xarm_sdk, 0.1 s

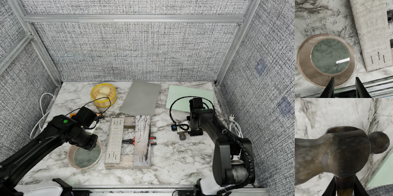R 316 -303 73, 27 -6 -96, 96 8 27, 27. L 203 202 136, 17 -5 -98, -30 -95 -1, 30. Camera -131 -64 872, 64 0 -77, 0 -100 0
right.set_servo_cartesian([315.6, -302.6, 72.9, 164.5, 4.4, 93.6])
right.set_gripper_position(246)
left.set_servo_cartesian([203.4, 202.3, 136.1, -179.7, -10.3, -17.4])
left.set_gripper_position(279)

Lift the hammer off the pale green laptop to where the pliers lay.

right.set_servo_cartesian([253.6, -297.5, 81.6, 158.9, 4.6, 88.2])
right.set_gripper_position(0)
left.set_servo_cartesian([203.5, 202.1, 136.0, -179.8, -10.2, -17.4])
left.set_gripper_position(275)
